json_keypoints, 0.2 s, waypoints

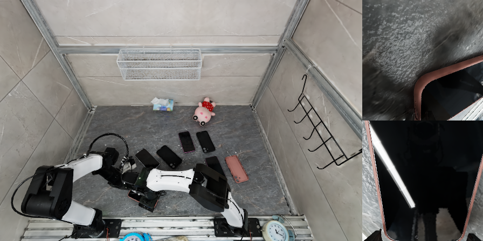R 113 66 30, 0 -1 -100, 92 -39 0, 72. L 169 196 22, -22 -50 -84, -32 -78 54, 12. Camera -117 -57 888, 64 -1 -77, -1 -100 0
{"right": {"points": [113.9, 67.0, 150.2, 71.1, 84.4, 30.2, 155.8, 48.3, 30.1]}, "left": {"points": [195.3, 255.3, 122.6, 164.3, 183.2, 30.4, 174.4, 208.1, 13.1]}}

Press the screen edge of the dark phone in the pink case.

{"right": {"points": [114.3, 68.6, 147.5, 70.2, 84.1, 27.9, 154.4, 48.2, 27.2]}, "left": {"points": [195.2, 255.3, 122.3, 164.3, 183.6, 29.9, 174.1, 207.7, 13.1]}}
